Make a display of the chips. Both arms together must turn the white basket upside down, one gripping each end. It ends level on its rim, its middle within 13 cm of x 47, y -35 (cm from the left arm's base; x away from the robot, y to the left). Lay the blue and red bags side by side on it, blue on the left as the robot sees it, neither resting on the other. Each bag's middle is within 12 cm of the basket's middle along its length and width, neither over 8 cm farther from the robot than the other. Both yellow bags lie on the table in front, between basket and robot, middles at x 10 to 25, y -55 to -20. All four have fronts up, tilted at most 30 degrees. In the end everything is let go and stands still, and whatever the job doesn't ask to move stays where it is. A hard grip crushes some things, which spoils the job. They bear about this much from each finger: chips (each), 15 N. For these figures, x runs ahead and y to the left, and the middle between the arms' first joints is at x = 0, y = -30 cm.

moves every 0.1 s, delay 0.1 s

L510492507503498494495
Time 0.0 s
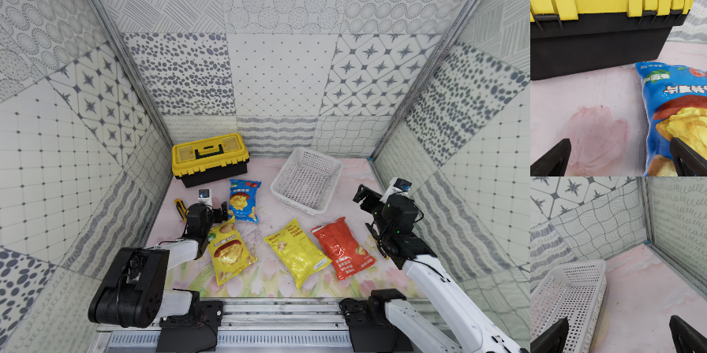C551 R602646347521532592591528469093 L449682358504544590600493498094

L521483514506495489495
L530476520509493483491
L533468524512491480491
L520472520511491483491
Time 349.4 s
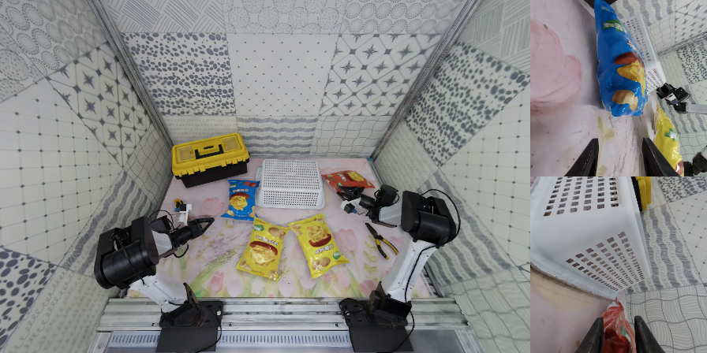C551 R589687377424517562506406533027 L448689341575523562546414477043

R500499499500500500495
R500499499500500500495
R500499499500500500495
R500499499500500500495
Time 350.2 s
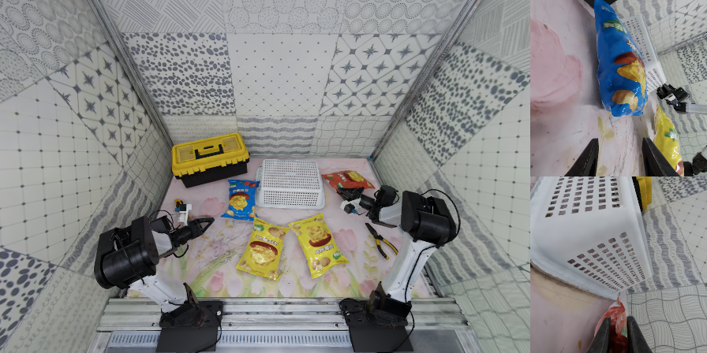C551 R589687376424517562506406534014 L448689341575523562546414477043

R500498500501500500495
R500498500
R500498501
R500498501
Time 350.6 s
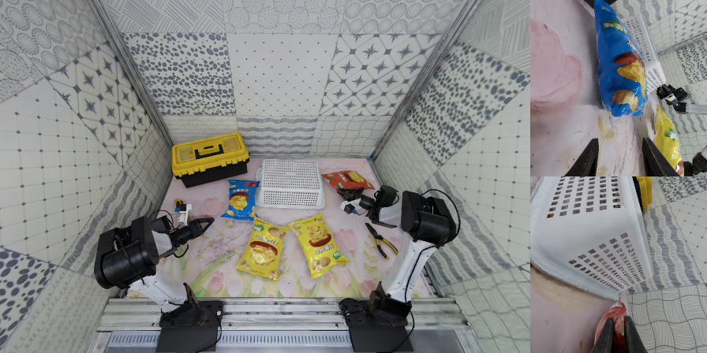C551 R589687376424517562506406534009 L448689341575523562546414477043

R500498501
R500498501
hold
hold
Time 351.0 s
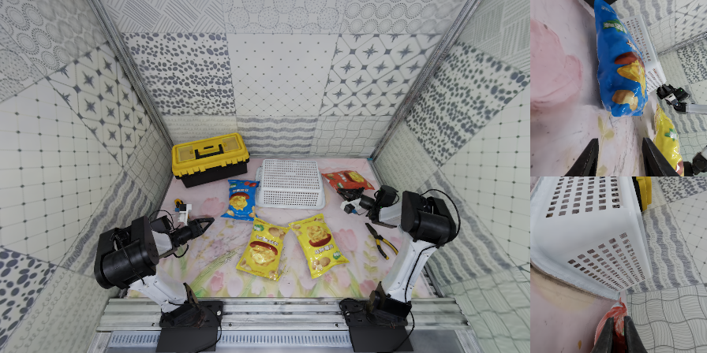C551 R589687376424517562506406533009 L448689341575523562546414477043

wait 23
R501498500
R501495500
R502491499501499500500
R503486499502499500500
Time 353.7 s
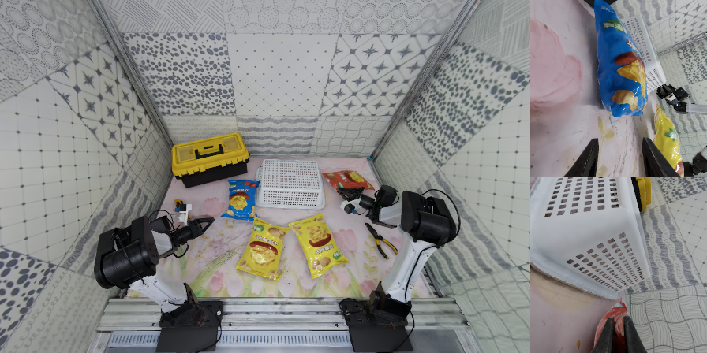C551 R589686377424517562506406533009 L448689341575523562546414477043

R504480498503499500500
R505476498505500500500
R505475498505500499500
R505476498505500499500
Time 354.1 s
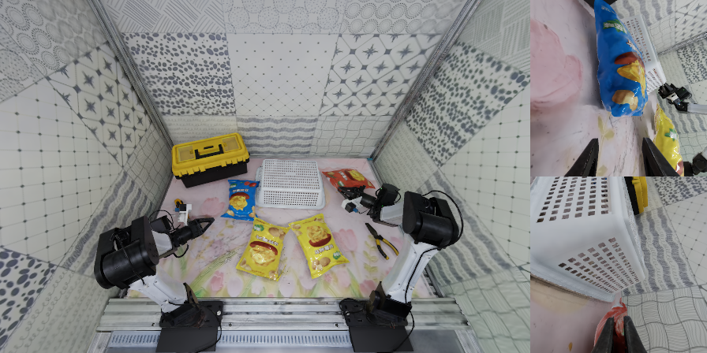C551 R588683376423516562506405532009 L448689341575523562546414477043

R505481497504500499500
R506485497503500500500
R505491498
R504494498
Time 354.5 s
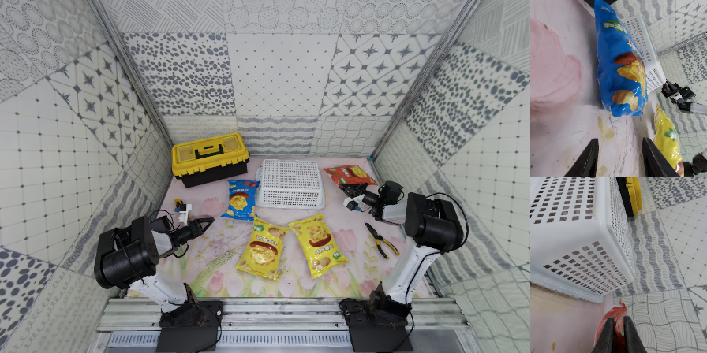C551 R589678376423514562506404529009 L448689341575523562546414477043

R504494498
R504494498
R504494499
R504494499
R503495499
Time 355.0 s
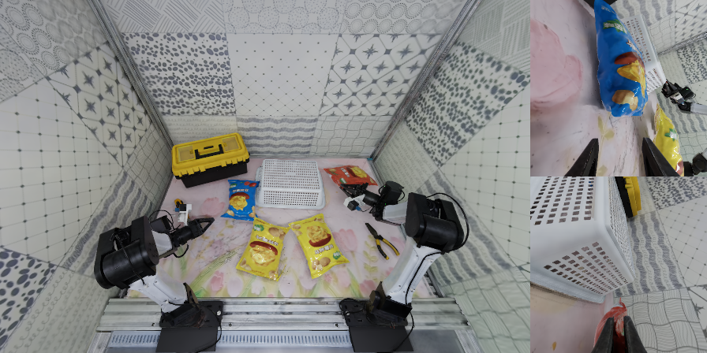C551 R589678376423514562506405529009 L448689341575523562546414477043

R502496499
R500498499
hold
hold
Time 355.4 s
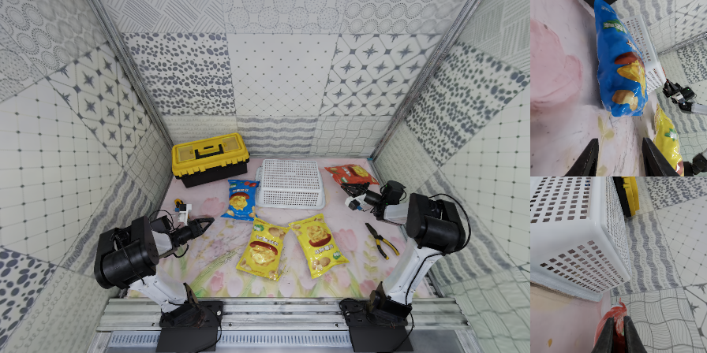C551 R590676376423513562506404528009 L448689341575523562546414477043

hold
R500498499
R500494500
R500487500501501499500
R500481501
R500477501
R500475503499503500500
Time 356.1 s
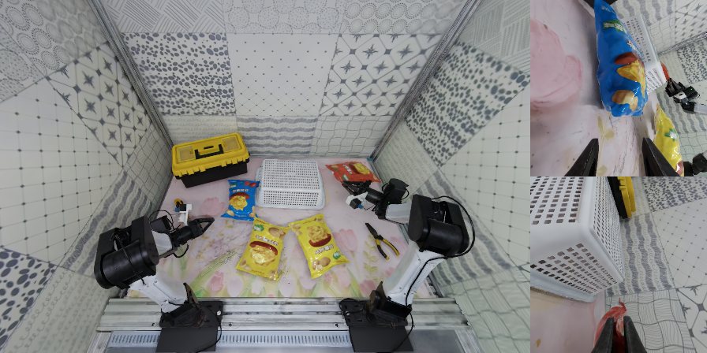C551 R590670376423512563505403525008 L448689341575523562546414477043

R500475505498503500500
R501475507498504500500
R501477510498506500500
R501480511498507500500
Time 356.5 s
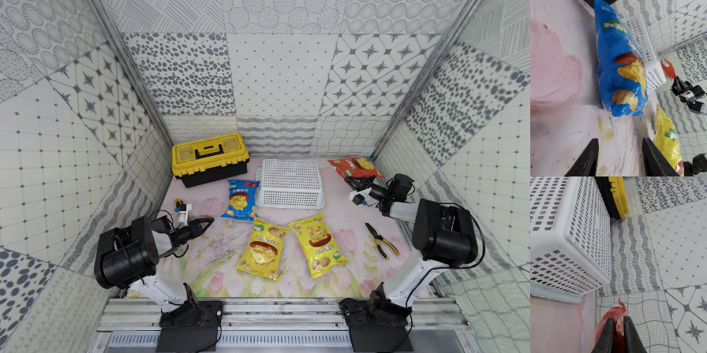C551 R590662376424512564505403524008 L448689341575523562546414477043

R497483513498509500500
R492483516498511500500
R486483520498514500500
R484483522498517500500
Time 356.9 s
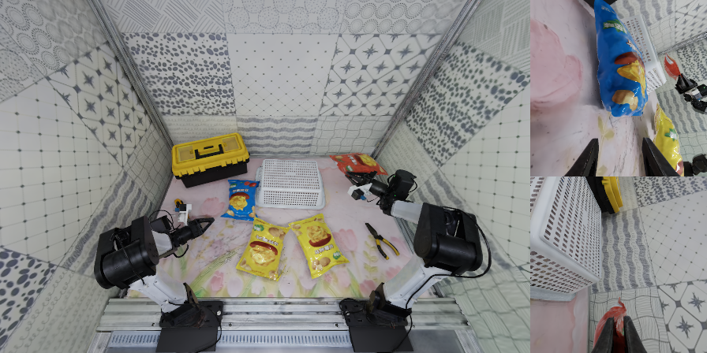C551 R588656378428512568506403524008 L448689341575523562546414477043

R484487524498519500500
R486492524498521500500
R486497525498522500500
R486500525498523500500
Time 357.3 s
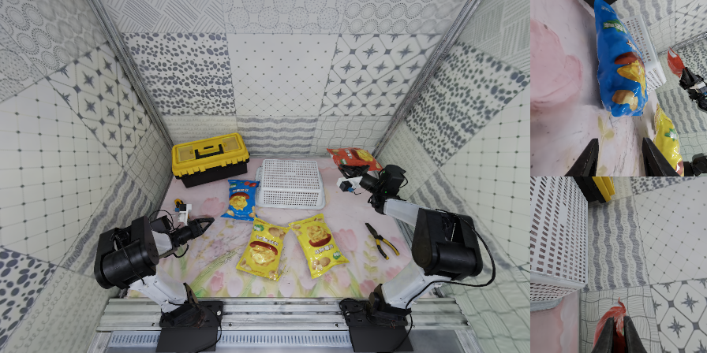C551 R580651383437513577508403523008 L448689341575523562546414477043

R483501526498524500500
R481499527499525499500
R480497528499527499500
R480496530500528499500
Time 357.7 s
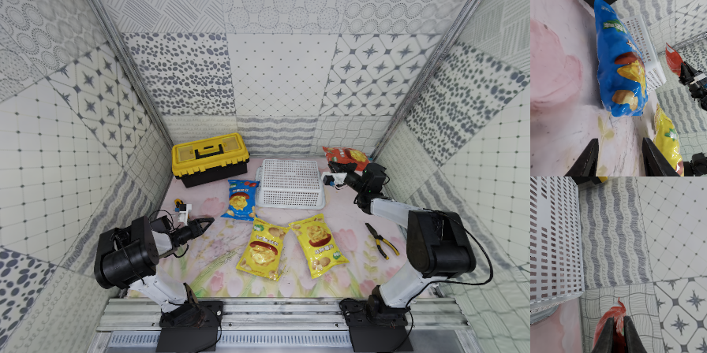C551 R570652388451516586510403524008 L448689341575523562546414477043

R481494531500529499500
R483499532500530499500
R485507530498530499500
R486512528497530499500
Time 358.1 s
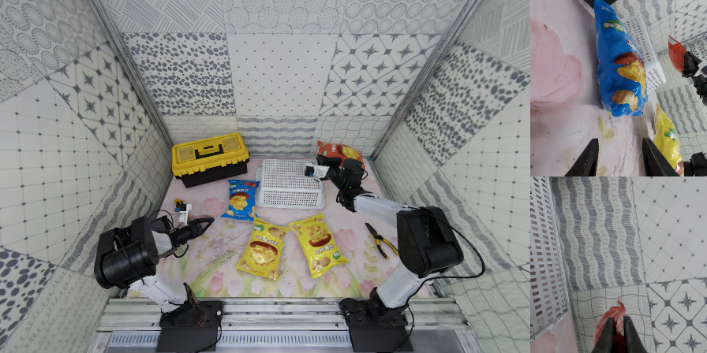C551 R558648396471514595514403519008 L448689341575523562546414477043

R487512525497530499500
R486510523498531499500
R485509521498531499500
R484511519498531498500
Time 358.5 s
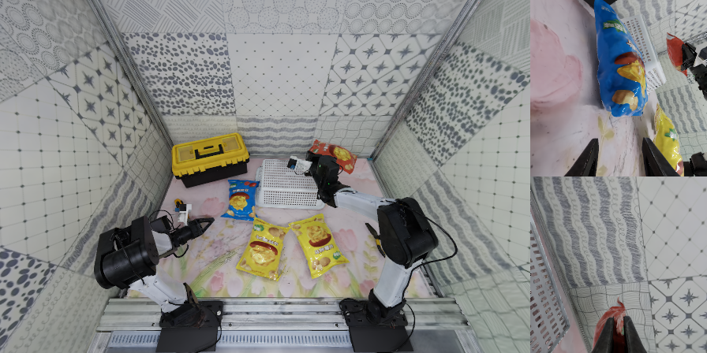C551 R550648401490515598516403517008 L448689341575523562546414477043

R486513516497531498500
R487515513496531498500
R490517510496529498500
R491518508496528497500
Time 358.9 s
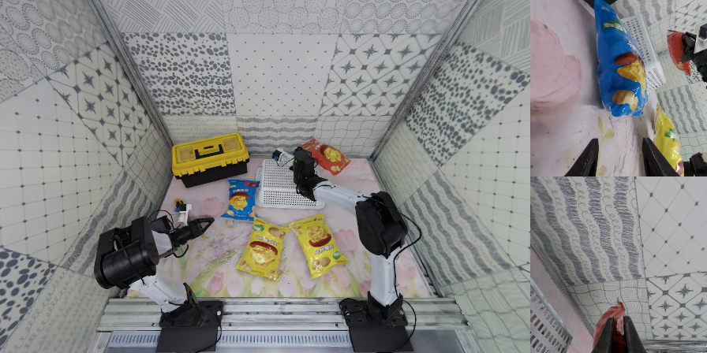C551 R541647407513515598520403512008 L448689341575523562546414477043

R493521505495526497500
R494522503495525497500
R494524501494524496500
R493525499494523496500
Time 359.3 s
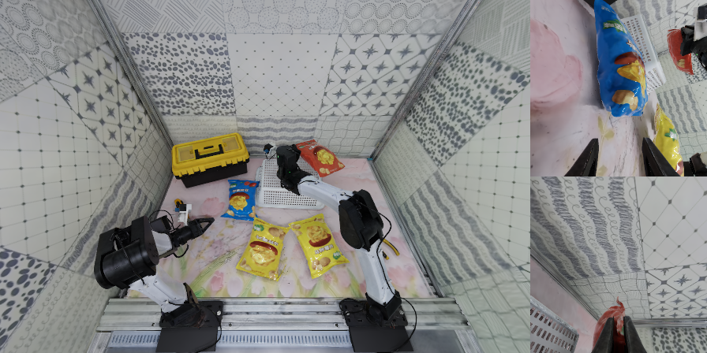C551 R536647410533516593523403508008 L448689341575523562546414477043

R494527498494521496500
R495529496494519495500
R499531494494515495500
R501531494494513494500
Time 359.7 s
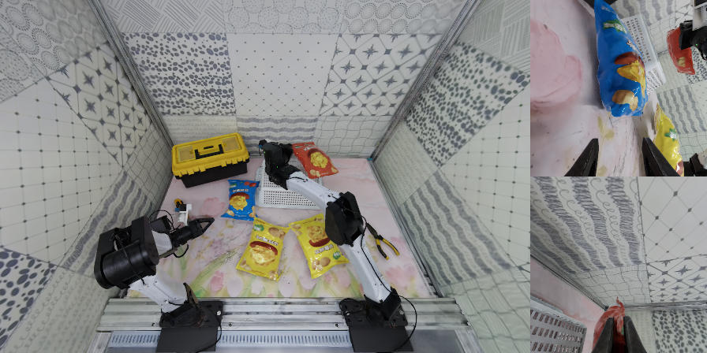C551 R532649411547517586525403505008 L448689341575523562546414477043

R503532493495510494500
R502530495496508495500
R501531494497507495500
R499531495497506495500
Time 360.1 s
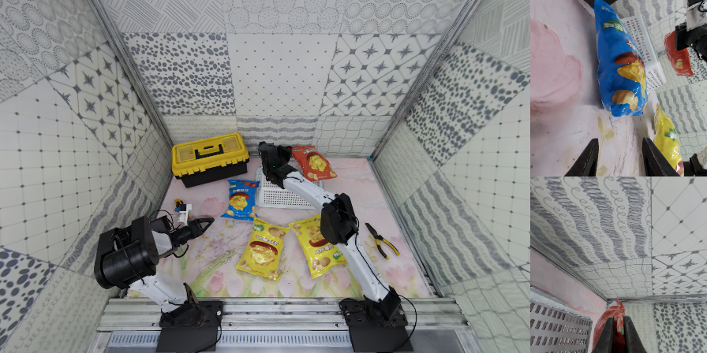C551 R533652411552518584525403506008 L448689341575523562546414477043

R498531495497506495500
R498531495497505495500
R498530495498505495500
R499526495498505496500
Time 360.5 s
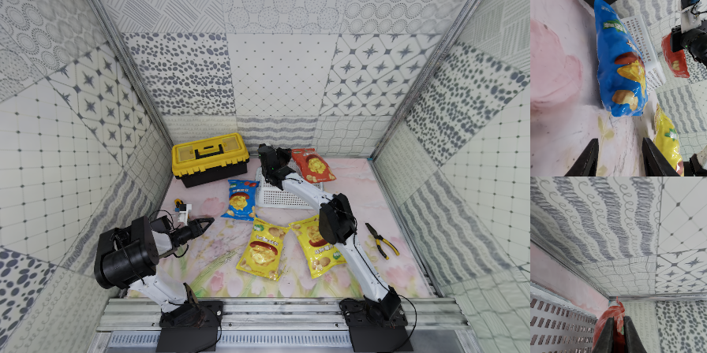C551 R533655411553519583524403507008 L448689341575523562546414477043

R499527495498505496500
R499528495498505496500
R499528495497504495500
R499526495497504495500
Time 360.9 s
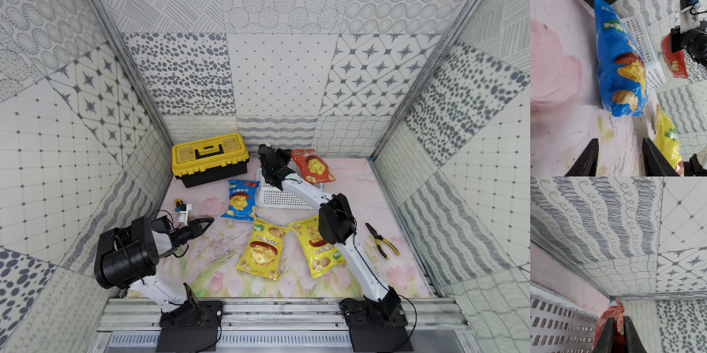C551 R533656411553519583525403506008 L448689341575523562546414477043

R499525495497504495500
R498523496498504495500
R499523496498504495500
R498521496498503496500
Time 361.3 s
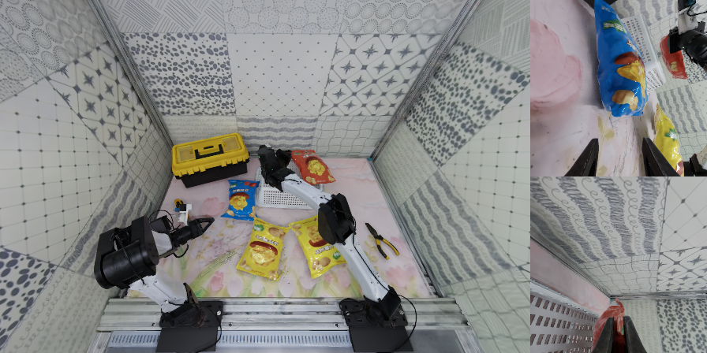C551 R533659410555518582523403506008 L448689341575523562546414477043

R499513497498502497500
R501503498
R502498499
R501498500
